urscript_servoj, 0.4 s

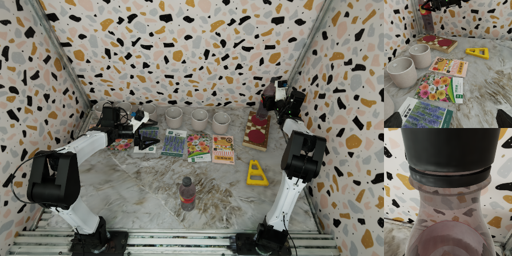R joints -17 125 93 18 -31 -6, 621 -409 224, 95 24 -19, 24 -97 -1, 60. L joints -4 96 63 -9 68 39, 375 122 219, 21 -95 -25, -98 -22 1, 94. Camera -138 -24 875, 63 -1 -77, 1 -100 2
servoj([-0.3028, 2.1745, 1.6307, 0.3170, -0.5347, -0.1082]) # right
rq_move(94) # right
servoj([-0.0771, 1.6763, 1.0912, -0.1505, 1.1822, 0.6848]) # left
rq_move(2) # left

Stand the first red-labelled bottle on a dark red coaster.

servoj([-0.3054, 2.2106, 1.6074, 0.4187, -0.5178, -0.0770]) # right
rq_move(152) # right
rq_move(0) # left
